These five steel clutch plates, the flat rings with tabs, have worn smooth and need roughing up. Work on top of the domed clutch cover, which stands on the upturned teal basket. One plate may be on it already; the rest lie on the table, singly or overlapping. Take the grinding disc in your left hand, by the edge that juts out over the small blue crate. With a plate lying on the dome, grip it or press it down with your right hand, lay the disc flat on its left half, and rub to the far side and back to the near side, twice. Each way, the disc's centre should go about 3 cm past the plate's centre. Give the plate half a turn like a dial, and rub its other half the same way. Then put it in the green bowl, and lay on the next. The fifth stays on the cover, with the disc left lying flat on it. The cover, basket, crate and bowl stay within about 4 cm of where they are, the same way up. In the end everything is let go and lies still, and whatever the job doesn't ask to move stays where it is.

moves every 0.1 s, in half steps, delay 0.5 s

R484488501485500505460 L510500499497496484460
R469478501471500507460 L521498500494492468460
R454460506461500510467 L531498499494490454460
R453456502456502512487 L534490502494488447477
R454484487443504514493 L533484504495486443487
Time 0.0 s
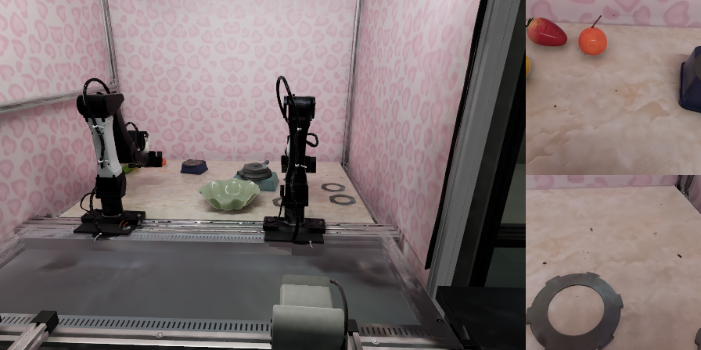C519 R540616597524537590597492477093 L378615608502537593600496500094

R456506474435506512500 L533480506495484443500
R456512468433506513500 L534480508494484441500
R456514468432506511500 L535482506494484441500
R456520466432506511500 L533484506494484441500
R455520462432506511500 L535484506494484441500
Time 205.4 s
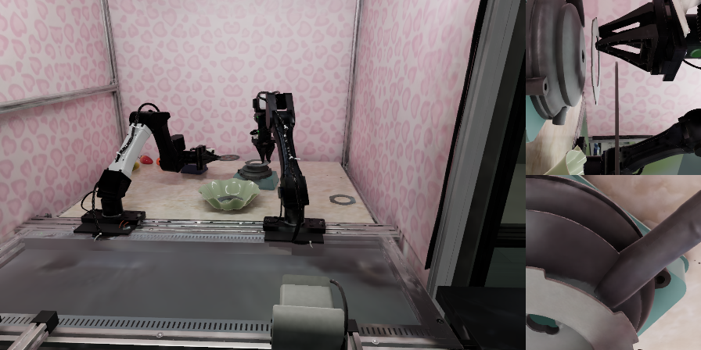C519 R502615607503600499589498545019 L455610604599497485498400501002

R478480511506438500490 L500510500
R475478514509436501490 L500508500
R476486512507436502490 L500506500
R478492515507436502490
R476500516507438502490
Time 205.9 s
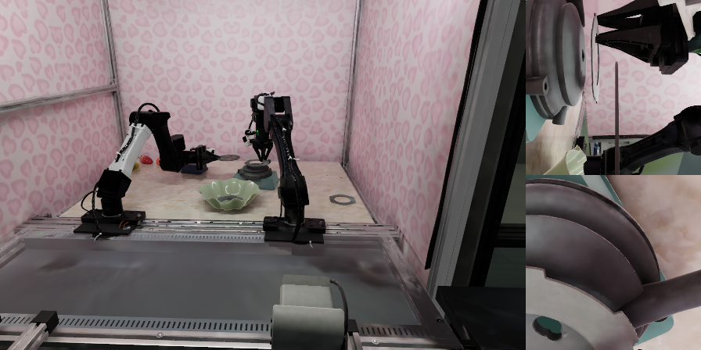C519 R500615610502600500567498574019 L455610604599498485498400501002

R474506517505438503490
R473506515505448503490
R476508512503456501490
R482500510503472503523
R487492511504482505523
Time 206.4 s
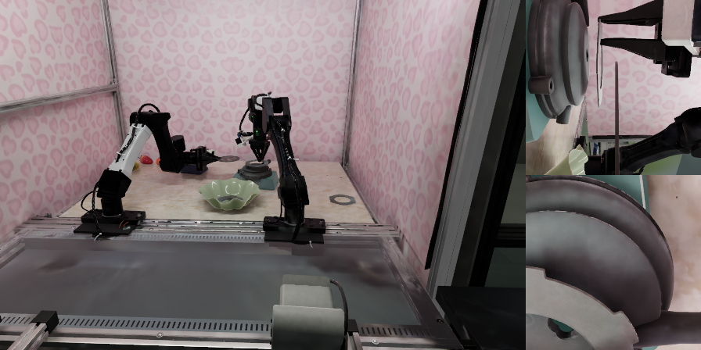C519 R497616610502600500536499593019 L455611604599498485498400502002

R488492510504490505516
R490492507503494503500
R489492505503496503500
R489492505
R489462505508498506500
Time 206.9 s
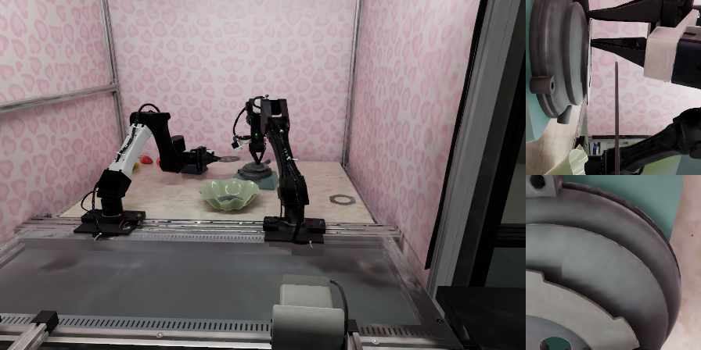C519 R495619612503600501510499599032 L455612604599498485498400503002

R490432503513498508500
R494426500513500507500
R498438494509548508500
R500448494505596511500
R500458492504636513500
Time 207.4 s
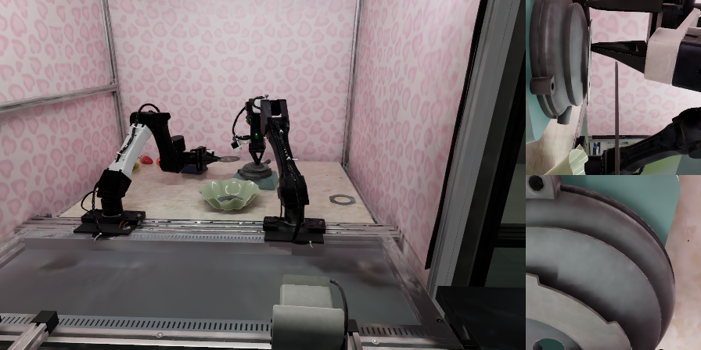C519 R494618613502600502507498600041 L455612604599498485498400503002

R500460494505658515500
R501464496505668515500
R501464496505674515500
R501464496503676516500
R501464496505678515500
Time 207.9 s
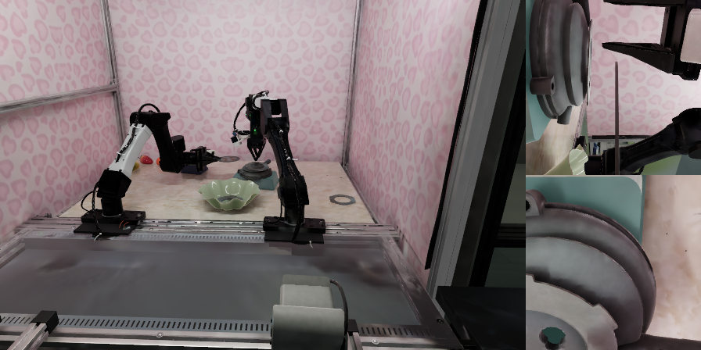C519 R493614614500600505529496596041 L455612604599498485498400503002

R499464498505678515500
R500464500505680515500
R500464500507680515500
R501464502507680515500
R501464504507680515500
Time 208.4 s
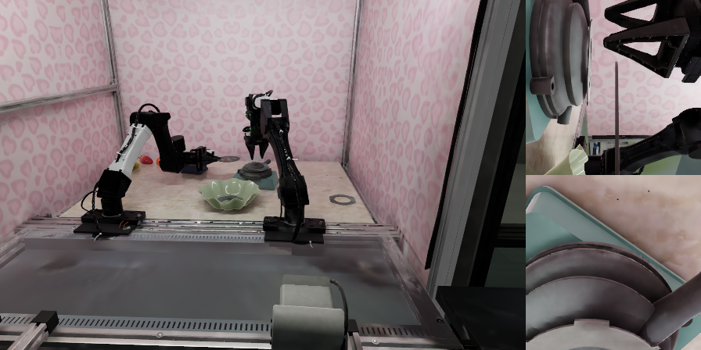C519 R493613613500600504595499530041 L455612604599498485498400503002

R501466504506680513500
R501466477504638507500
R500464454501596504500
R500464439501560502500
R497454451506540500500
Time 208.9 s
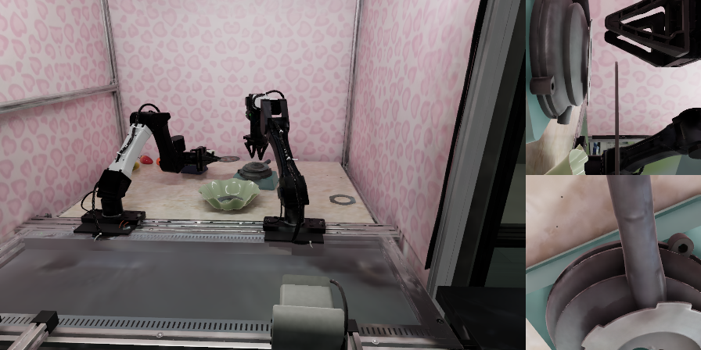C519 R493613613499600503574503433041 L455612604599498485498400503002

R498452467511528501500
R500460475511522501500
R504468478508518500500
R504470480508516500500
R503468482508512500500
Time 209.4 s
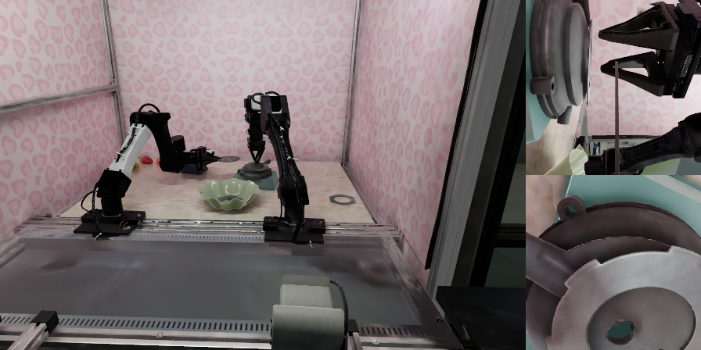C519 R493614605500600497517497401041 L455612604599498485498400503002

R504466480508512500500
R504464480508512500500
R504466480508512500500
R504466486508510500500
R504468492508508500500
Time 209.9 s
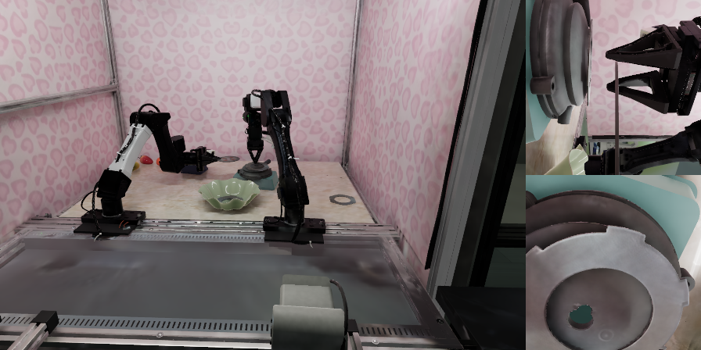C519 R492613600501600497508497400041 L455612604599498485498400503002

R505470496508506500500
R507470496508506500500
R507470496508506500500
R507470496508506500500
R505472496508504500500
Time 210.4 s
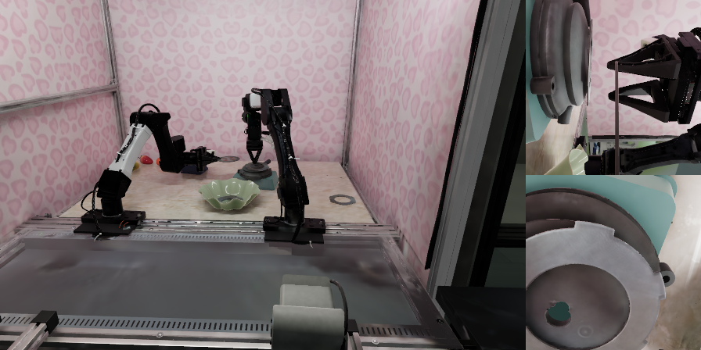C519 R492613597501600496504496400041 L455612604599498485498400503002

R506482498506502500500
R504494499
R504504501
R503506503
R503506503
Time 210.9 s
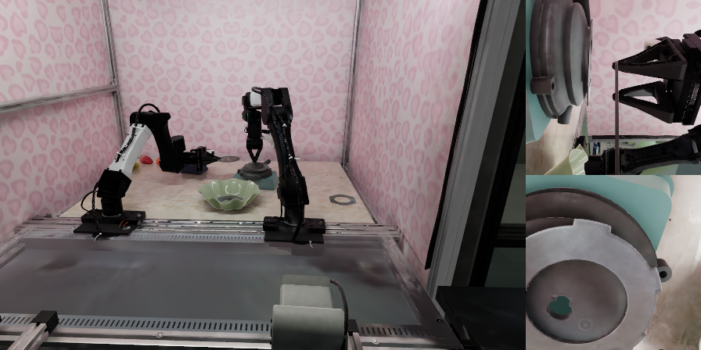C519 R492609597500600499502499400041 L455612604599498485498400503002

R501506502
R501506502
R500504500
hold
hold
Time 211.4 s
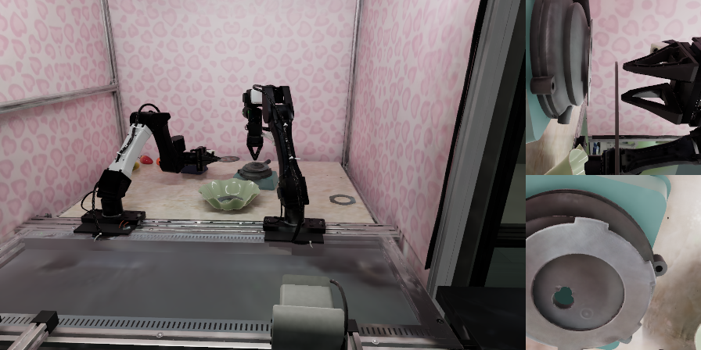C519 R492608596500600500502500400041 L455612604599498485498400503002

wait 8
R501508497502502499500
R502512493504504501500
R503512491507506502500
R501496496516508503500
R499482503523508505500
R496474508523508505500
R495478510520508504500
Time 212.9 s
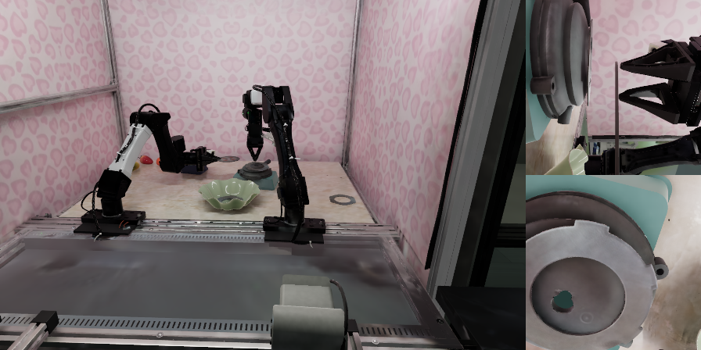C519 R492610596501600499502499400041 L455612604599498485498400503002

R496486508518508505500
R498492501518508505500
R500490500520508504500
R497486505523508505500
R495480510520508504500
